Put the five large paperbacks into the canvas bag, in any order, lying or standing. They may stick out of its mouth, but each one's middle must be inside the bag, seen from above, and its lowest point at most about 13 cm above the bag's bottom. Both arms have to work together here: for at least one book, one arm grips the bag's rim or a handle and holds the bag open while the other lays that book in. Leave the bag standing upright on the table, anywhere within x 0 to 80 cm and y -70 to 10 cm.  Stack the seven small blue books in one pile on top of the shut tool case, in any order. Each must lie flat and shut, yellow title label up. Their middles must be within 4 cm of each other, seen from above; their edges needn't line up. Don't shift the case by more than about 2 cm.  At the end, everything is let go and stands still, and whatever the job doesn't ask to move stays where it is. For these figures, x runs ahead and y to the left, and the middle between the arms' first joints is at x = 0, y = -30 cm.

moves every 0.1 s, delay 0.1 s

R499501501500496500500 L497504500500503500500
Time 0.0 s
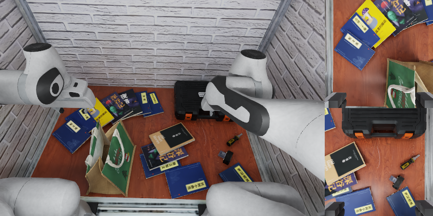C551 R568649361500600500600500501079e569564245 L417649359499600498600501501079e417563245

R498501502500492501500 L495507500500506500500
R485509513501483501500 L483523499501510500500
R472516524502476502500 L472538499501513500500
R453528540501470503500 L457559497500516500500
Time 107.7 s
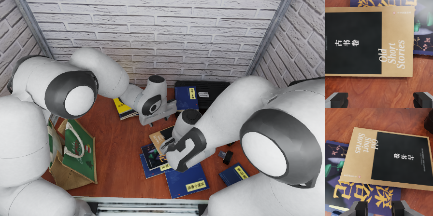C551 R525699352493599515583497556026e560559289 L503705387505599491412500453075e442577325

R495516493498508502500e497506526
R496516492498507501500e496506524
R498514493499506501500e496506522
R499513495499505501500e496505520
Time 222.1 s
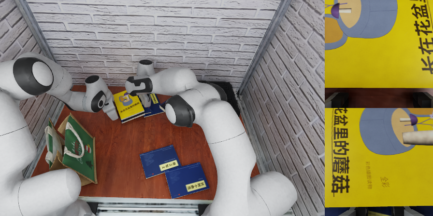C551 R474720437487599493459501591026e534618347 L435724418519598508542499409074e400591341

R499502501 L500502504
R500502500 L501502502
R500502500 L500502501
R500502499 L500502500500501500505
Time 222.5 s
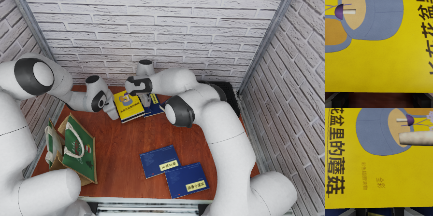C551 R474720438486599493459501591026e534619347 L435725419519598508542500409074e400592342

R500502499 L500502500500501500505
R500501499 L500501500
R500500499 L500499500
L502499501
L504499502
L506499502
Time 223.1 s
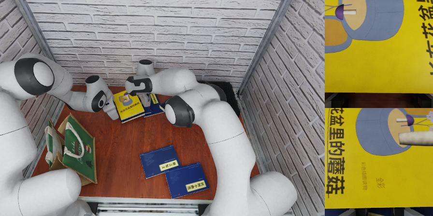C551 R474720438486599493459501591026e534619347 L435725420519598508542500409075e400592342

L507499502
R500500500 L500500500
L500500500
hold
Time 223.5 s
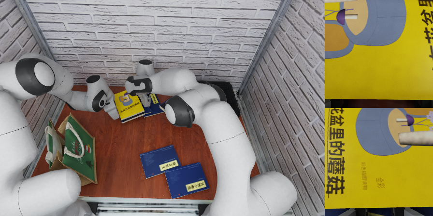C551 R474720438486599493459501591026e534619347 L436725420519598509542500409075e400593342

hold
L501500499e500499500
L504499500e502499500
L506498500e503499500
L505498500e503499500
L504498499
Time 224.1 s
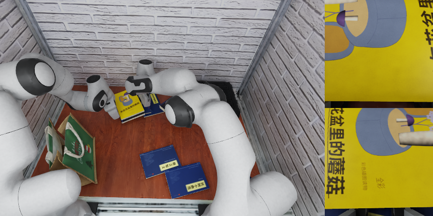C551 R474720438487599493459501591026e534619347 L436725421519598509542500409075e400593342

L504498499
L504498499
L504498499
L504498499
L504498499
L504498499
L504498499
R501499500e501498500 L504498499
R502499500e501497500 L504498499
R502498500e502497500 L504498499
R502498500e502497500 L504498499
R502498500 L504498499
R502498500 L504498499
R502498500 L504498499
R502498500 L504498499
R502498500 L504498499
R502498500 L504498499
R502498500 L504498499
R502498500 L504498499
R502498500 L504498499
R501498499 L504498499
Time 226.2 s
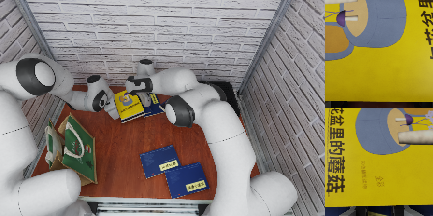C551 R474720438486599492460501591026e534619348 L436725421519598509542500409075e401593342

L504498499
L504498499
L504498499
L504498499
L504498499
L504498499
L504498499
L504498499
L504498499
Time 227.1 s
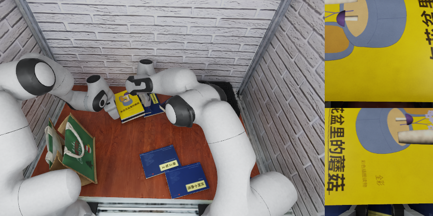C551 R474720438486599493459501591026e534619348 L436725421519598509542500409075e401593342

L504498499
R499500499 L511498502
R498501499 L518498505
R498502499 L517498505
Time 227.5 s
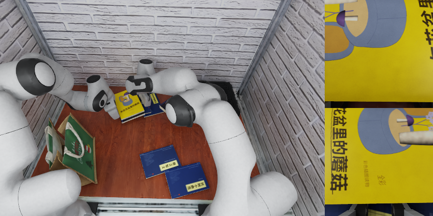C551 R474720438486599492459501591026e534618348 L436725421519598509542500409075e401593343

R498502500 L516498504
R491501496500500501500 L513497502
R483501492 L513495501500500498500
R478500489500499502500 L518492503
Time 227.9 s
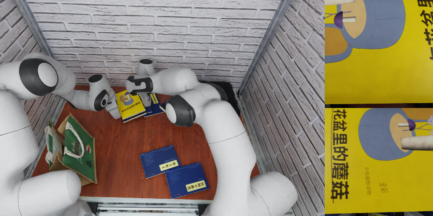C551 R474720438487599492459501591026e534618348 L438725421518598509541500409076e402593343

R473499486 L523490505
R467497483 L528486507501501497500
R462495481499499503500 L533483508501501497500
R462495481499499503500 L533483508501501497500
R462496481498499503500 L533483508501501497500
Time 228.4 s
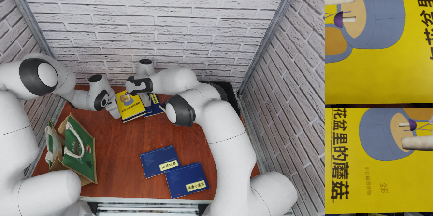C551 R474720438487599493458501591026e534618347 L438725421518598509541500409076e402593343

R462492480498499505500 L533479508503501493500
R462488480497499506500 L533474508504501490500
R462479480496499507500 L533465508506501487500
R462472480496499508500 L532457508507502485500
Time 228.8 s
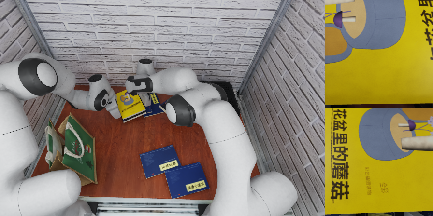C551 R475719438487599493458501591026e534618347 L438724421519598508542500409076e402593343

R462467478495499509500 L530451507509503484500
R462466478494499510500 L530448506509502483500
R462472477494499510500 L530452505510502484500
R463479476493499510500 L530457504510502484500
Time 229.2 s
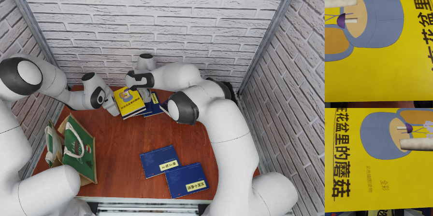C551 R474710439485599493458500591026e536613347 L439718422531594511542497409076e393592340

R463489476494499509500 L530465504508502488500
R464496477494499509500 L531472504507502491500
R465500478494499508500 L531476505506502493500
R465501479495499508500 L532477506506502494500
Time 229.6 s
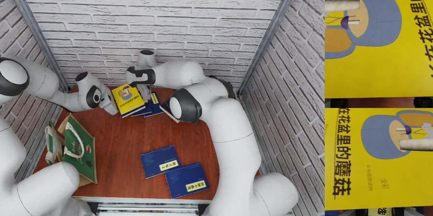C551 R474706439483598492458500591026e537610346 L438714422538591515542497409076e386592337

R465501479495499507500 L532476506505502495500
R464500479495499507500 L531475506505502495500
R464500479495499507500 L530475507505502495500
R464500479495499507500 L530475507505502495500
R467496478495501507500 L533472506505503495500
R470493477495502508500 L535469506505505495500
R478483474495505508500 L543460506505508495500
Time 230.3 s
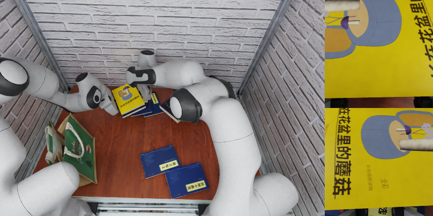C551 R474706438483598492458500591026e538609346 L439714422538591515542497409076e386592337

R485474472496509508500 L549452505505512496500
R492465468497512508500 L555444504504515497500
R485471470497510508500 L549449503504513498500
R487468468497512508500 L551445500503515499500
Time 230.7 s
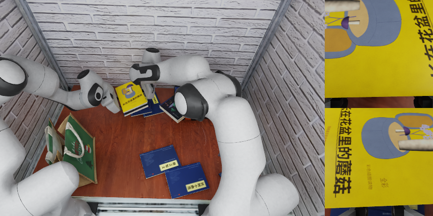C551 R479701438481598492463500593026e541604344 L443710423541590514537498407076e386592336

R489467467497513508500 L552442498503516499500
R493465466498515508500 L555436498503519500500
R485473471498512507500 L549444498503515499500
R488473471498513507500 L553444496503516500500
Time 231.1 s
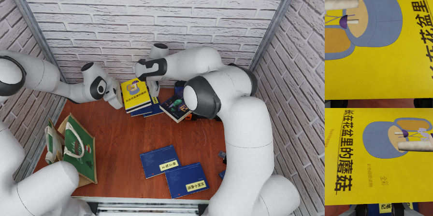C551 R488690434478597495475499597026e546591338 L451701424543590509524498403076e388589335

R491473471498515507500 L556445495503517500500
R497476470498518508500 L562446494503520500500
R489482474499514507500 L556454495503517500500
R493483475499515507500 L561456494503518500500
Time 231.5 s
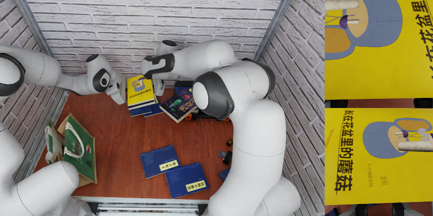C551 R497683429476597499488498599026e550581331 L458693424543590504512499401076e390587334

R485489479499512507500 L553463493503515500500
R490491478499515507500 L559466493503518501500
R496492478500518507500 L566468492503521501500
R492494481500516507500 L562470492503519501500
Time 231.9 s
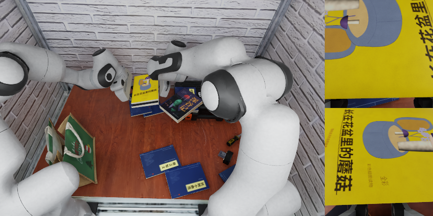C551 R504680425475597501498498600026e554576326 L465689424542591500502499400076e392586335

R497494481501517507500 L569474491502521500500
R500493482501519508500 L574478491501523499500
R491492487501516507500 L566482491501520499500
R494490488502517507500 L570486490501522498500
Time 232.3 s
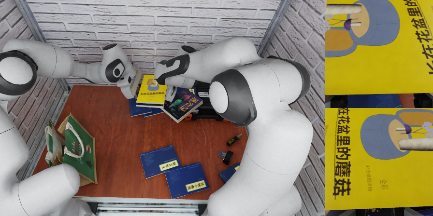C551 R515680419475597506516498599026e557571319 L476685425538592494484500401076e398587338

R496488489502519507500 L573488489500523498500
R489487493503516507500 L565488488500520498500
R494486494503517507500 L570488487499522498500
R497485495504519507500 L573487485499523499500
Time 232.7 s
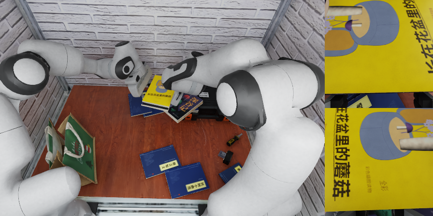C551 R525682413475596510531499595026e560567314 L487685425536593489469500405076e404592342

R491484498504516507500 L566487485499520499500
R495483499504517507500 L570487483499521499500
R497481500504518507500 L572487482499523499500
R491481504504516507500 L565486482499520499500
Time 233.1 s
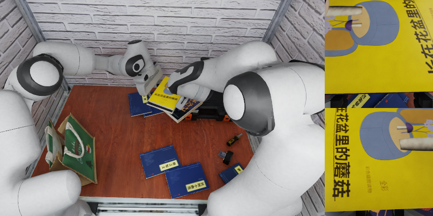C551 R534683408475596514546499589026e562565310 L498685426532593483454500411076e411597347

R492480506505516506500 L565486481499520498500
R490479508505515506500 L561486480498519498500
R488478510506514506500 L558486480498518498500
R485478513506511506500 L552485479498516499500
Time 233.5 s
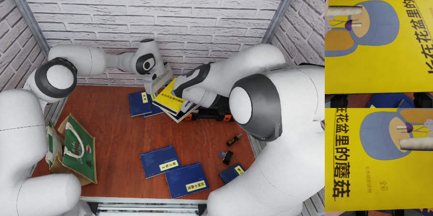C551 R541683403477596517558500581026e563563306 L509685426528594480442500419076e419602350

R483477516506510506500 L549485479498514499500
R481477518505508506500 L545484479498512499500
R479477520505508505500 L542483479498511498500
R478477521506507505500 L540482478498511498500
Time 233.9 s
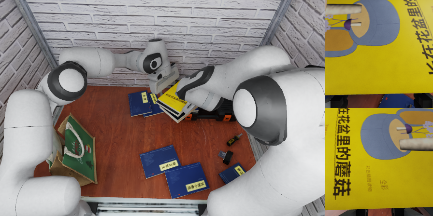C551 R545683401477595520565500576026e564562303 L515686426525594477435499424076e425606352

R478478521506506505500 L538482478498510498500
R476478522506505505500 L535481477498509498500
R477479522505505505500 L535482477498509498500
R477479522505505505500 L535482477498509498500
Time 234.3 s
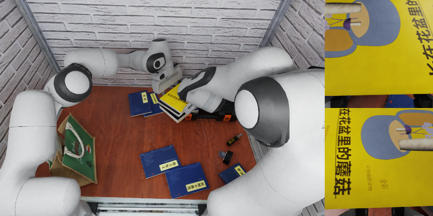C551 R547683400478595521568500573026e565562302 L518686427524594476432499427076e428609352

R476479523505504505500 L534481477498508499500
R475479524506503505500 L532480476498507499500
R474479525506503505500 L529480476498506498500
R473478525506502504500 L528479476498506498500
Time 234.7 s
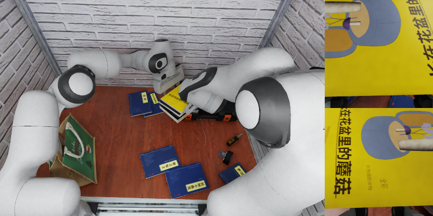C551 R548683399478595522570500571026e565561302 L520687427523594476430499429076e430611352

R472478525505501504500 L527479476497506498500
R472478525505501504500 L527478477497506498500
R472479525505501504500 L527478476497506498500
R472479525505501504500 L527478476498505498500
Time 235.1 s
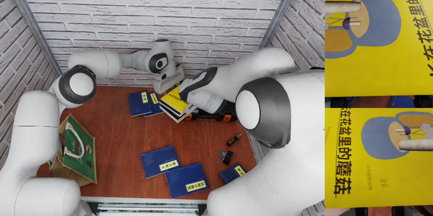C551 R549683399478595522571500571026e565561301 L520687427523594475429498429076e431611353

R472479525505501504500 L526478476498505498500
R472479525505501504500 L526478476498505498500
R472483526505501504500 L526481477498505498500
R471487526505501504500 L526484477498505498500
R470496527505501504500 L525491478498505498500
R469504528505501504500 L524498479498505498500
R469509530506501504500 L524500480498505498500
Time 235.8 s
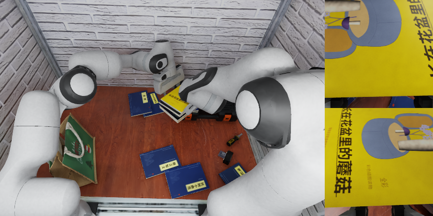C551 R548683399478595522571500570026e565561302 L520689426522594474429497429076e431612353

R470512531505501504500 L525499482499505497500
R472510531505501503500 L526494482499505497500
R473506532504500503500 L527489483500504497500
R473500533504500504500 L526483483500504497500
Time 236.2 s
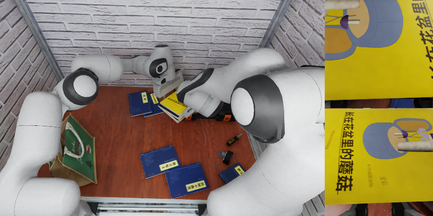C551 R548688398478595523571500570026e564563305 L520695426522594473428496430076e431615354

R473496533504500504500 L526482483500504497500
R480497527504500504500 L519484489500503497500
R485499521504501503500 L513486494501503497500
R490501517503501503500 L509487499501502497500
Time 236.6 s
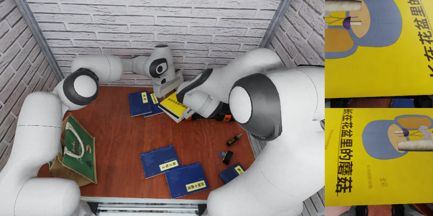C551 R548690398478595523571500570026e563563306 L520695426522594473428497430076e431615354

R490501517503501503500 L509487499501502497500
R494502514502501502500 L505488502502502497500
R498503512502502502500 L501489504502502498500
R503504510501502502500 L499490506502502498500
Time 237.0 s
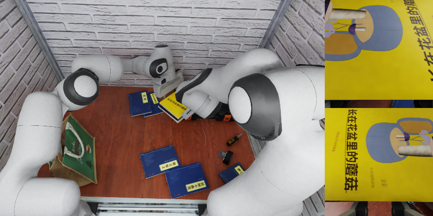C551 R547690398477594523571500571026e563563307 L520695426522594473428497430076e431615354

R505505508501503501500 L496490507
R506506506501503501500 L494491509
R506506505501503501500 L492491509
R506506505501503501500 L491491510502502499500
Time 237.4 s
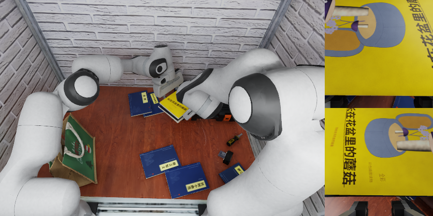C551 R548691397477594523571500571026e563563307 L520696428523594474429498430076e431616354

R505504506501503501500 L491490508
R503503508501503501500 L493488506
R501501510501502502500 L494487505502502499500
R500501511502502502500 L495487504502502499500
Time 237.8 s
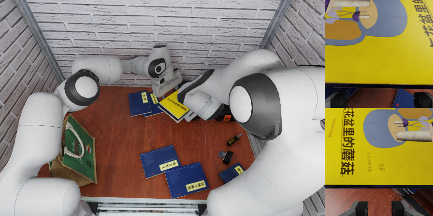C551 R550692396477595523571500570026e563563307 L519697429524594474429498429076e431617354

R499500511502502502500 L496487503502503499500
R499500511501503502500 L496487503502503500500
R499500511 L496487502
R499501510 L497488500
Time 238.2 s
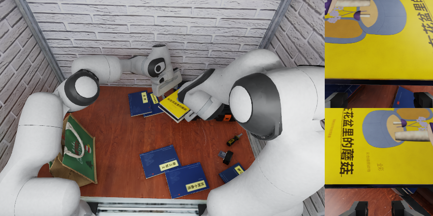C551 R550692396477594524572500570026e564563307 L518696430524594475429500430076e431617354

R499503508 L497491498
R499504505 L496494497
R499504503 L496497496
R499502501 L497499496
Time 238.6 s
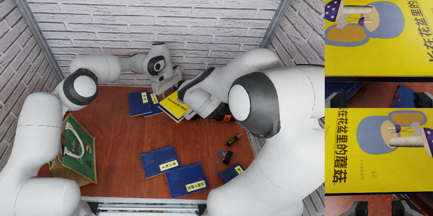C551 R550692398476594525573500569026e563564308 L518693431525594475428501430076e431616354

L498501496
L499501497
R500498498 L499501498
R500498498
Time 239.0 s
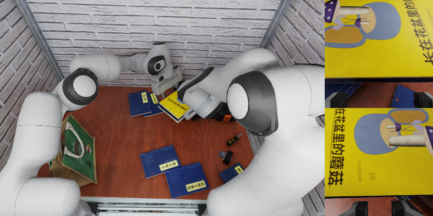C551 R549693399476594524573501569026e563564309 L518693430523594475427500431076e430616354

R500498498
R500498498
R500498498
R500498498
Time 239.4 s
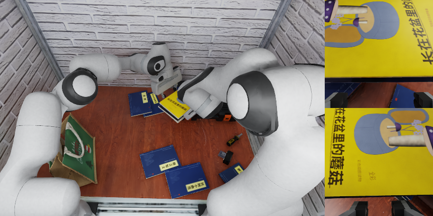C551 R549693399476594524573501569026e563564309 L517693430523594475427500431076e430615354

R500498498
R500498498
R500498498
R500498498
R500498498
R500498498
R501492498 L500494501
R501486497 L500487502
R502468496 L499466503
R503452495 L498447504
R516437502496504498506 L483432496498490503500
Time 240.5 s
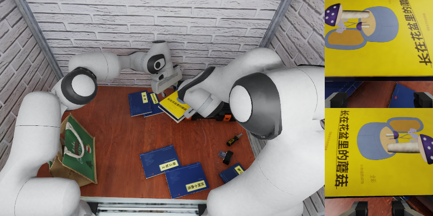C551 R549688399476594525572500569026e564563305 L517689430523594476428500431076e430613353

R529428508493509496506 L469426488496481506500
R549433519488517493515 L446438474494467511496
R563441530484522490512 L428453460492458516500
R568454537483523489514 L416467451491452519495
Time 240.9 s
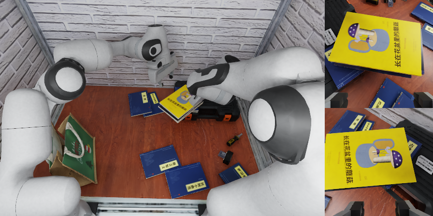C551 R557668402482596520579501562038e568559293 L509669429520596479445493417072e424600348

R566464542483523489508 L412474446491449520500
R555476540485519491511 L413477444492447520500
R546485539486517491507 L414477444494447520500
R534495533489512493507 L416478442495448520496
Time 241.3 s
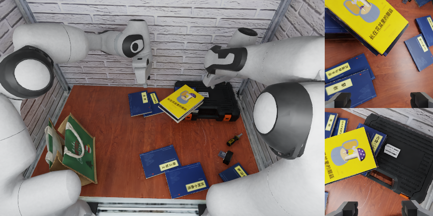C551 R575652409494599509590502543050e570559293 L483661416511597476496476403069e414579332

R526501527491509494500 L417478441496448520500
R518506520494505495500 L419480439496450520494
R513507514496503496500 L420481436496451520500
R510507511497502496500 L423483433496454519500
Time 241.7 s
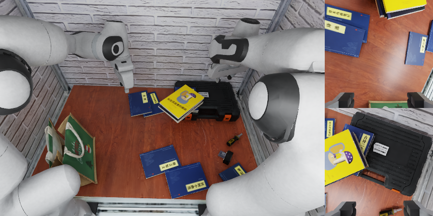C551 R580650414497600503593502536053e571561300 L458656399502596472551475418061e416564309

R509506508497502496500 L427485431497456518500
R509506508497502496500 L431487430497458516496
R509506508497502497500 L433489429498459515500
R507506508498501498500 L435491430498459514495
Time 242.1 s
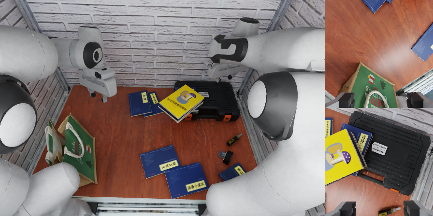C551 R581650415498600501594501535053e571561301 L433654379496594465586486451056e427558288

R505506506 L437492431499460514500
R502504504 L438493432499460514500
L439493433499461513500
R499498499 L443495437499463513500
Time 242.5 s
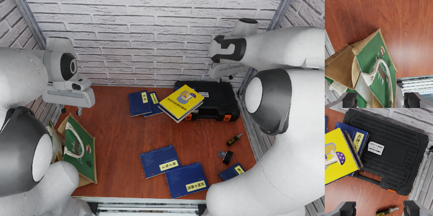C551 R583652417500600500594500534053e571562304 L412653360494591459599500487054e437559273

R498497498 L445496442499466513500
R498497497 L458507456500475511496
R498498497 L471517470500482508500
R499498497 L486520486501491504500
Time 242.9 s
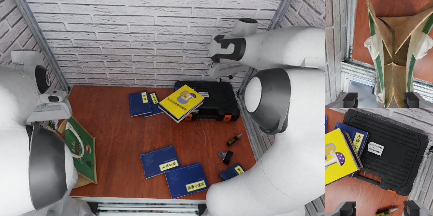C551 R583652418500600500594500534053e571562305 L393655339499589454595515527049e446563266

R499498497 L494519498502497502500
R500498497 L499511506
R500498497 L500504510502502501500
R500498497 L501500512502503500500
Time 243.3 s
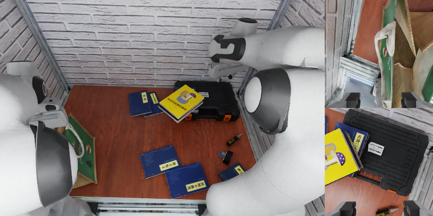C551 R583652418500600500594500534053e571562304 L390661334500588453592518534047e447563266

R500499497 L501499512502503500500
R499500497 L501499512502503500500
R499501497 L501499512502503500500
R499502498 L502499511502503500500
